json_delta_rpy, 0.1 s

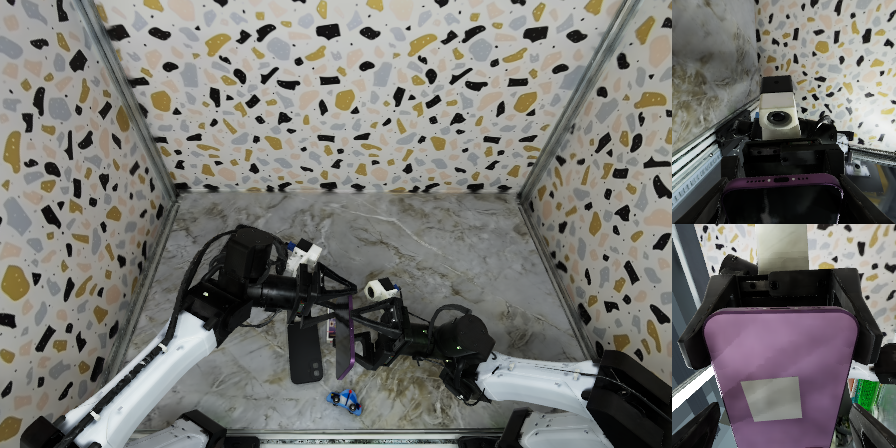R 135 30 301, 1 96 29, -7 29 -95, 92. L 192 42 301, 3 -96 -28, 3 -28 96, 72. Camera -138 62 889, 65 -1 -76, 0 -100 1

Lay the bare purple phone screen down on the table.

{"right": {"position": {"x": 0.3, "y": 0.3, "z": -0.4}, "grip": 0.96}, "left": {"grip": 0.66}}
